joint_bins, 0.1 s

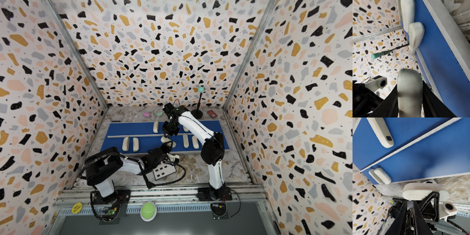R joints 37 116 114 -78 -19 59, 306 -8 183, -4 37 -93, -36 -87 -33, 11. L joints -60 100 34 50 -26 99, 282 -35 117, 82 -52 -25, -5 36 -93, 36. Camera -139 -40 873, 66 -4 -75, -3 -100 3

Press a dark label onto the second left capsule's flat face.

128 128 127 129 128 128 14 128 128 128 128 128 128 52
